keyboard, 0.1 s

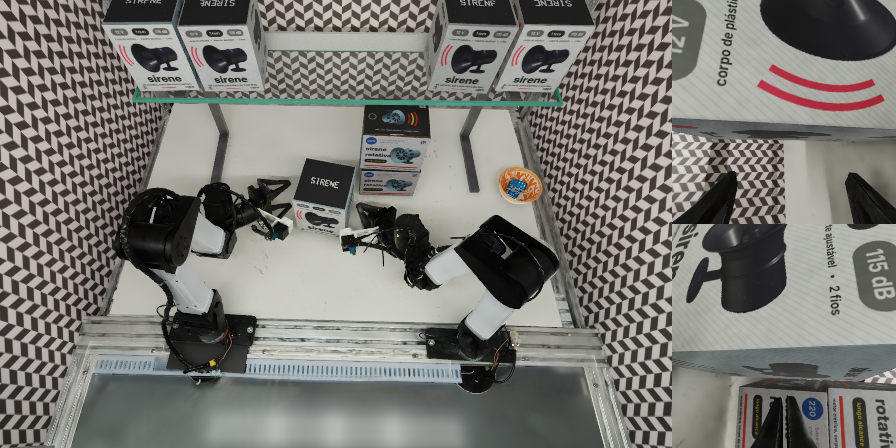R 67 820 468, -58 23 78, -1 -96 27, 0. L -126 827 509, 81 19 56, -6 97 -25, 76. Camera 919, 0 89 46, 100 0 0

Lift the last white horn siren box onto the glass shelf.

R> a4 f1 w2 e1 L> d5 s1 q1 x1
